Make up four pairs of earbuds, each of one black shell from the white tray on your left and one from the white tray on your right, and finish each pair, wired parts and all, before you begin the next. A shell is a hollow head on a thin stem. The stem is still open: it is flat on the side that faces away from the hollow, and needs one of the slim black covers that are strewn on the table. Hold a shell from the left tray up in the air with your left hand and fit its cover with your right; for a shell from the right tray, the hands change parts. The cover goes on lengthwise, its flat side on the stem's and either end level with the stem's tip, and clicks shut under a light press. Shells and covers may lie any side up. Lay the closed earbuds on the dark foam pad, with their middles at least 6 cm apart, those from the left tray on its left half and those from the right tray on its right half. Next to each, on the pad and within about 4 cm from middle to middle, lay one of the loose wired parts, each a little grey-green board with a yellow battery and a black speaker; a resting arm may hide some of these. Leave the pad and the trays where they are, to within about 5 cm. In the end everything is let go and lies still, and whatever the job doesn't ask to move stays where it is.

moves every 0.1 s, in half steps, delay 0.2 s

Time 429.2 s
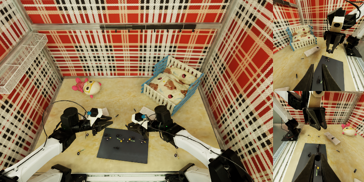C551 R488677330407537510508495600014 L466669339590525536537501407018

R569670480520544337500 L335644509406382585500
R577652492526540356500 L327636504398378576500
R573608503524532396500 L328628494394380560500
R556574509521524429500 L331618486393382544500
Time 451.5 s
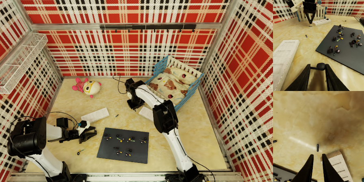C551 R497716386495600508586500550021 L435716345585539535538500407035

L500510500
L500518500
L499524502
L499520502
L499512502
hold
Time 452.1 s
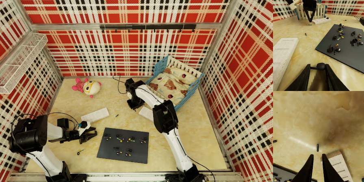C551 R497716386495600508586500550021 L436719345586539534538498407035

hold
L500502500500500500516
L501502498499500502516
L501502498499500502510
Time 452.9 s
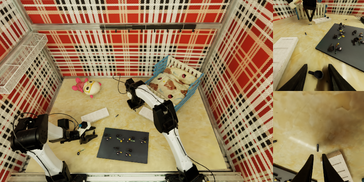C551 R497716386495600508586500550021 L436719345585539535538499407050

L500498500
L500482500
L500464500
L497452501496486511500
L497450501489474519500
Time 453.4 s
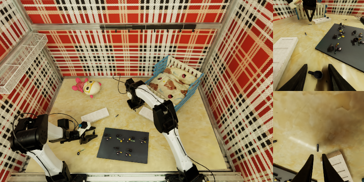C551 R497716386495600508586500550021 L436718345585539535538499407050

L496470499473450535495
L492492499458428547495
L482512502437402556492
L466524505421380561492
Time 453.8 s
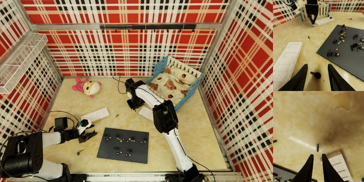C551 R497716386495600508586500550021 L437709344576548543547505412047

L451532506406364560492
L436526507402354560492
L430524498401356552493
L430522481403364544500
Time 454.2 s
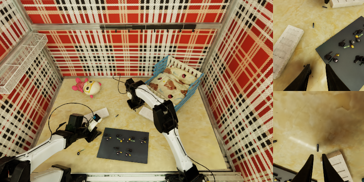C551 R497716386495600508586500550021 L442710344540581543577496437036

L439520468419388530500
L455516460435410521500
L465510462457440514500
L473504475473460511500
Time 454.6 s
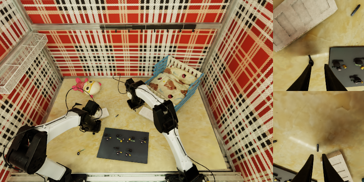C551 R497716386495600508586500550021 L437713345506599513599495491031

L481496487487476508500
L488494498494484506500
L491494501498490506500
L492494504499492504500
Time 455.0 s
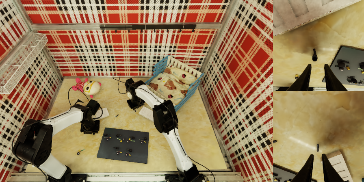C551 R497716386495600508586500550021 L434715341501600500600499510031

L494494506499494504500
L492498504
L493500502
L494502498
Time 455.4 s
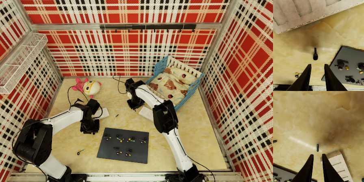C551 R497716386495600508586500550021 L434714342501600499599499514031

L496500499
hold
hold
hold
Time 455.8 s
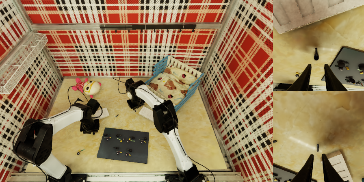C551 R497716386495600508586500550021 L433714342500600498599500514031

hold
R497500503 L499500504
R496500505 L498502506
R495504507 L496502511500498500500
R497508503500502500500 L496502516
R500518500 L497508514
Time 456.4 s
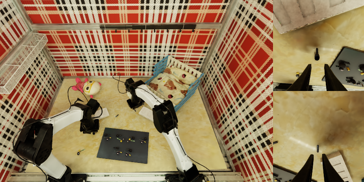C551 R496715387494599509586500550021 L433714342499600498599501515031

R501524498 L500512511
R501534498 L501520509
R501542496 L502528507
R501540496 L501532504
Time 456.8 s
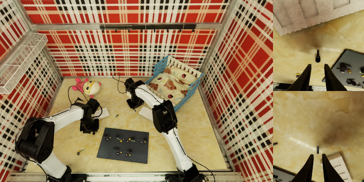C551 R496716387494599509586500550021 L432715342499600497599502516031

R501536496 L498532499
R501528496 L498524499
R501522498 L499516502
R501518496 L499512502
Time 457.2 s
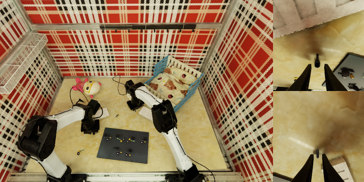C551 R496720387495599509586500550021 L432719343499600497599502516031

R502516494 L498510499
R502516494 L499510497
R505516493 L498510495
R502514494 L498510495
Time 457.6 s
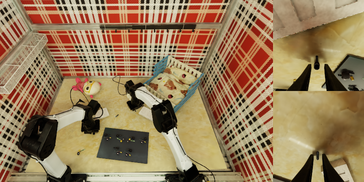C551 R496721388494599510586500550021 L433719344499600498599501516031

R502508494 L498508495
R501506496 L498504499
R501506496
R501506496
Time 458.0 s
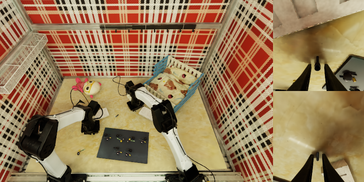C551 R496722387494599509586500550021 L432720343499600498599501516031

R501506496
R501506496
R501506496498502499495 L501500498500500500495
R501506496498502499495 L501500498500498500495
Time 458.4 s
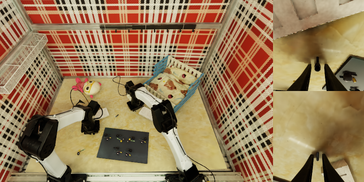C551 R496722387494599509586500550021 L432720343499600498599501516031

R501506496498502499492 L501500498500498500492
R501506496498502499493 L502500501500498500492
R501506496498500499494 L502500501500500500492
R501506496498500499495 L502500501500500500492
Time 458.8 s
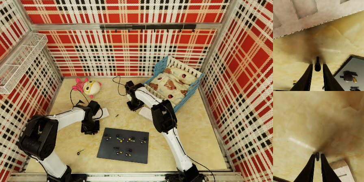C551 R496722387494599509587500550013 L432720343499600498599501515022

R501506496498500499495 L502500501500500500492
R503506497498500499495 L502500501500500500494
R503506497 L502500501500500500494
R501506496 L502500501500500500495
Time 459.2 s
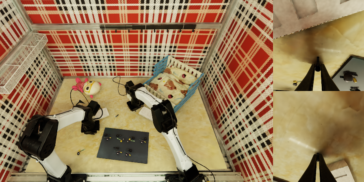C551 R496722387494599510587500550005 L432720343499600498599501515014

R503506497498500499506 L502500501500500500495
R501506496 L500500500500498500506
R501506496
R503506497
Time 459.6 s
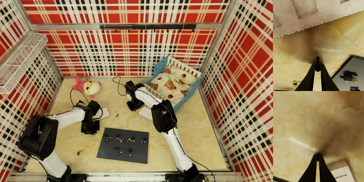C551 R496722387494599510587500550005 L432720343499600498599501515014

R503506497
R505496491 L500490500
R509486486 L500480500
R516460474 L502454501503502499500
R520432461500498500500 L505428504506504500500
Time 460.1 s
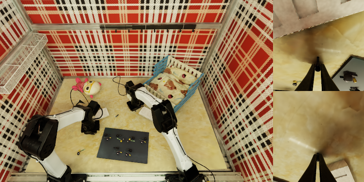C551 R496722387494599510587501550005 L432720343499600498599501516014

R520410444514486509500 L520412505522520499500
R513386441531476520500 L533406503536534500500
R490360439558456544500 L555410494556558499500
R465344449581440565500 L569420491572578496500
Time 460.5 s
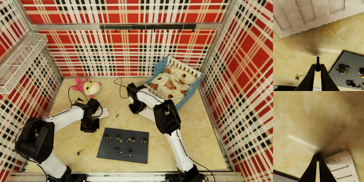C551 R501720378496600506586500551005 L434713344499600502599501513014

R446336449594426589500 L582424491588592487500
R435328451599418603500 L597416509599600474500
R429320449594414618500 L610404520604604454500
R432308442589412625500 L623392525602610441500
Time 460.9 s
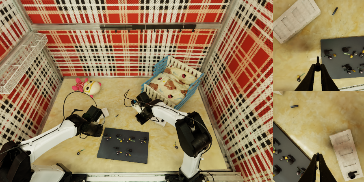C551 R505707359468591525571505571005 L444703338510594532597498474014

R435302432579412630500 L636384519597614424500
R440300413570410629500 L645372511591618412500
R450312414559420615500 L647360498583620400500
R465324415549430600500 L646346484577620392500
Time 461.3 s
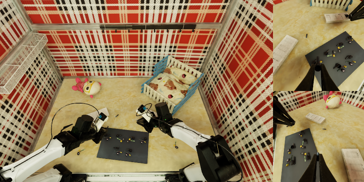C551 R500693348418550528539514591005 L457696339553569550573493432014

R478354437539446574500 L625346472567608396500
R490382450534462555500 L602348464559596400500
R500406464530474536500 L570366464550576420500
R502422475528484523500 L544382465542558436500
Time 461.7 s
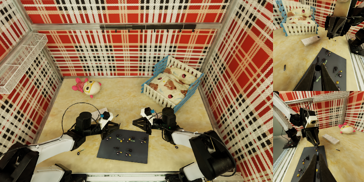C551 R495679340401508508509513599005 L476689341591530528533485407014

R504438484524490515500 L524396468540542455500
R503456491518494509500 L509404474537526467500
R502464494515496505500 L504422478533518478500
R503470497513498505500 L502446484524512485500
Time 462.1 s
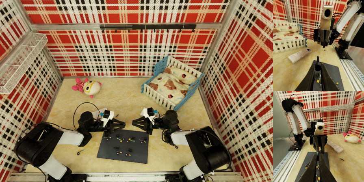C551 R495672336400497501500508600005 L483681339600504508508487401014

R503470499513500505500 L502460488520510490500
R502474501511500504500 L501466490518508492500
R499480502508500503500 L500474494515506495500
R499488504 L499482496510502497500
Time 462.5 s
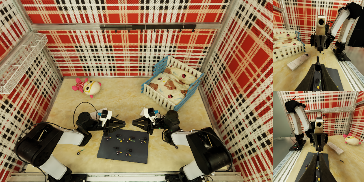C551 R495670336400496499499504600005 L484675337600497504503494400014

R499494504 L499490497
L498492499
L500494500
hold
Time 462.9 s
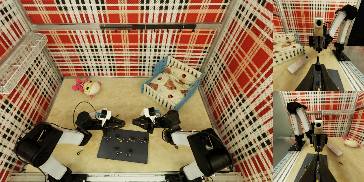C551 R495668336400495499499501600005 L484673337600496501501498400014

hold
hold
hold
hold
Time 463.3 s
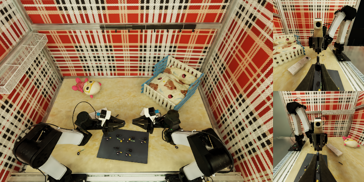C551 R495668336400495499499501600005 L484672336600495501501499400014

hold
hold
hold
hold
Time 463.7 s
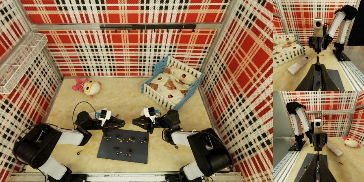C551 R495668336400495499499502600005 L484672336600495501501499400014

hold
R496500501
R491502501
R478502501504502501500
R470506502
R464510500
R467514503502504501500
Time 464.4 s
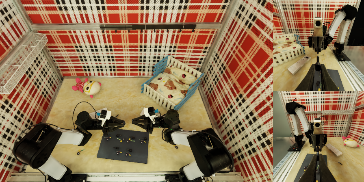C551 R494668336400495499499501600004 L484672336600496501501499400014

R476514506
R485512507
R491508507
R494506504
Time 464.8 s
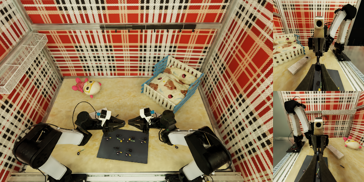C551 R490668335400494500500501600004 L484672337600496502501499400014

R495508502
R496508501
R496506501
R496502499
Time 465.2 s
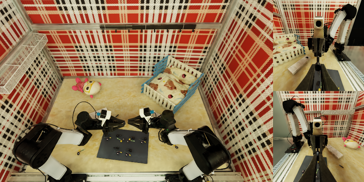C551 R489669336400494501501501600004 L484672337600496502502499400014

hold
hold
hold
hold
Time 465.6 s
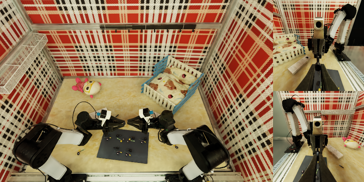C551 R489669336400494501501500600004 L484672337600496502502499400014

hold
R498502499
R494500500
R488500498
R483500500
R482502502
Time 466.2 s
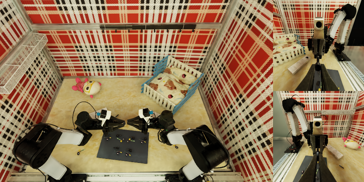C551 R488669336400494501501500600004 L484672337600496502502499400014

R480502501
R482502502
R485502501
R489502500
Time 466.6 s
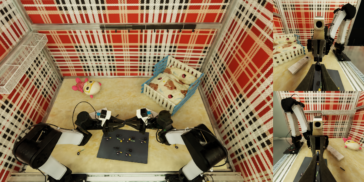C551 R485669336400494501501499600004 L483672337600496502502499400014

R490502499
R491502497
R491502497
R491502497
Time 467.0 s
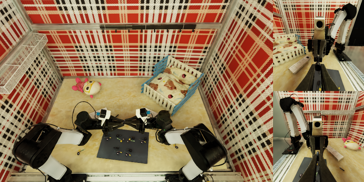C551 R485669337400494502502499600004 L483672337600496503503499400014

R491502497
R491502497
R491502497
R495504496499498497518
R498504495499498497518 L501500496
R501504496499498497512
R508504501
R519504500 L490502503
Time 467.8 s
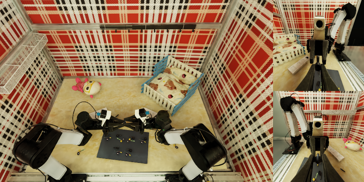C551 R484669336400494501501499600021 L484672337600496502502499400014

R530504500 L487502502
R552506497 L473502499
R574506495 L460504498
R582516496497490484500 L452516491501500515500
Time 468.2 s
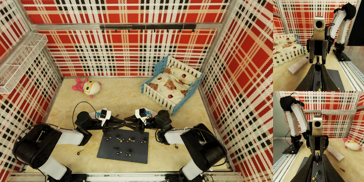C551 R485670337400495501501499600022 L483672337600496502502499400014

R582522497497482471500 L455528484499500532500
R574550518499472449508 L451554472499496563500
R561548501495468449508 L465562475492496557500
R579586505488460426505 L454600473486492582500
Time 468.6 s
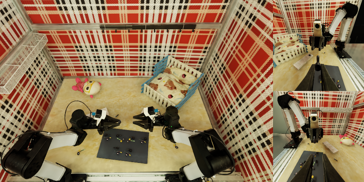C551 R497670341400502503502495600024 L477670337600501505505504400014

R618616515494448392500 L433634461489484615500
R658634529502436358500 L412652449499480646500
R697646537518424330500 L392666434511480672500
R732660534528410302500 L373680421519484690500
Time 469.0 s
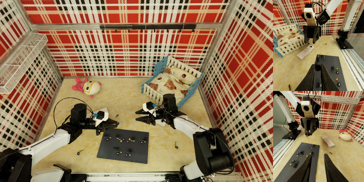C551 R500675349402520499497491600030 L473676336596528511509508401014

R758674522536398286500 L359688424522486686500
R777684510540392276500 L349682448526486671500
R765670489532398297500 L363650479525484632500
R734642469520414333500 L383624494524486600500
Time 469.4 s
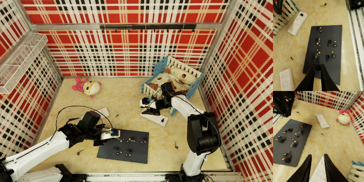C551 R511690366424565504486478596030 L466696325552583520499524403014

R668588463506440389500 L415580506516484561500
R598544469499464438500 L446548508511488534500
R552522474494482468500 L471524511507490515500
R528514476493492485500 L482518504503492510500
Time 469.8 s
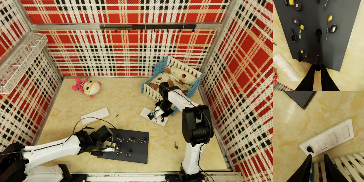C551 R539709368490599503441492580030 L453713322508595529487530405014

R516512472490496492500 L484516498499494508500
R511512468487498495500 L482516496497494508500
R510512467486500497500 L483516494497496508500
R508508471487500500500 L484516492497496508500
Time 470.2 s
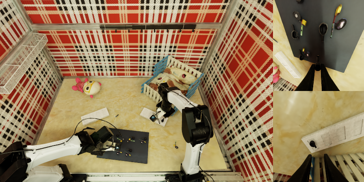C551 R543710369500600505436496576030 L452714324505594533489534407014

R505506474489502500500 L484516492495496507500
R504502482493502502500 L489510494496496505500
R501500490 L493504495
R499498496 L495502496
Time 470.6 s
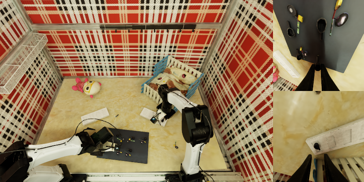C551 R544711366501600501435500576030 L451715323503595533489533406014

R498496499 L497500497
R497496501 L496500499
R497496501
hold
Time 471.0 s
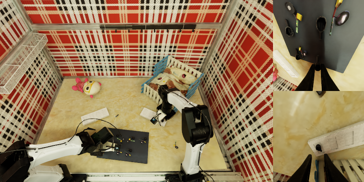C551 R544711365501600499435501576030 L450716323502595532490532406014

hold
hold
hold
hold
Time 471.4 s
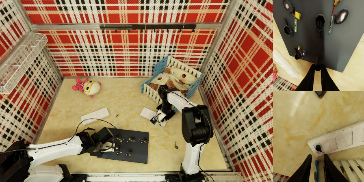C551 R544711365500600499435501576030 L450716323501595532490532406014

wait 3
L502502501
L502506501
L502510501
L502514501
L502512501
L502510501
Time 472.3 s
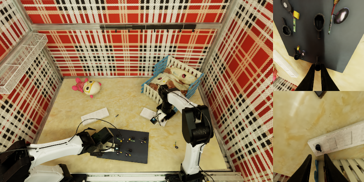C551 R544711365500600500435500576030 L450716323501595531490531406014

L504506501503502499514
L502504501503502499513
L500504500503502499508
L500504500
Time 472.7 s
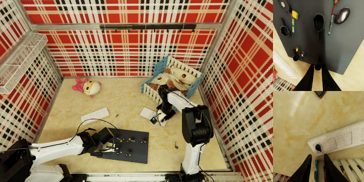C551 R544711365500600500435500576030 L450717323501595531490531406022

hold
hold
L501496503
L500492500
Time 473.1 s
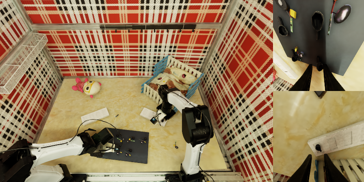C551 R544711365500600500435500576030 L450718323501595532490532406026

L500470500
L500446500
L504428508498496499500
L508420518496492499500
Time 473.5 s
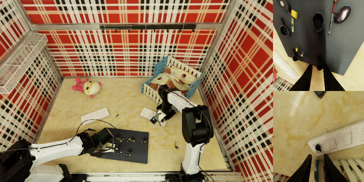C551 R544711365500600500435500576030 L450717323501595532489532406026

L511444546489474500500
L511470570480458503500
L522494612470432502495
L535502638463414495495
